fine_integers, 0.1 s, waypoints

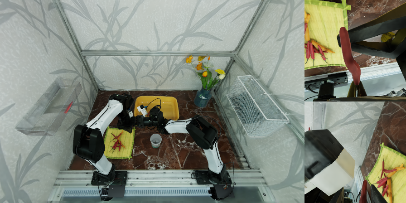R 286 193 166, 3 99 -14, 29 -14 -95, 38. L 227 189 165, -22 -17 -96, 1 -98 18, 2. Camera -128 59 868, 64 -1 -76, 0 -100 0
28601,19287,16650,-16996,-2225,-2446,3836,22679,18948,16539,29453,-163,-3268,209

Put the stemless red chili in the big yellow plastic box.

27537,20113,15682,-16943,-2458,-2154,728,23122,19136,16345,29553,-30,-2949,0
